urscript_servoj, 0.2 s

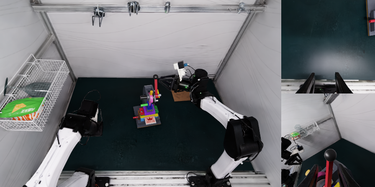R joints 12 98 73 25 -59 22, 427 -67 330, 33 94 0, 87 -30 -39, 36. L joints -12 60 60 -70 -4 -12, 215 272 180, 34 0 -94, 1 -100 0, 40. Camera -121 56 877, 64 -1 -77, -1 -100 1
servoj([0.2057, 1.7165, 1.2759, 0.4306, -1.0286, 0.3850]) # right
rq_move(157) # right
servoj([-0.2142, 1.0458, 1.0470, -1.2232, -0.0712, -0.2083]) # left
rq_move(146) # left

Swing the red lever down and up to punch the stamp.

servoj([0.2432, 1.7636, 1.3186, 0.4471, -0.9935, 0.4440]) # right
rq_move(159) # right
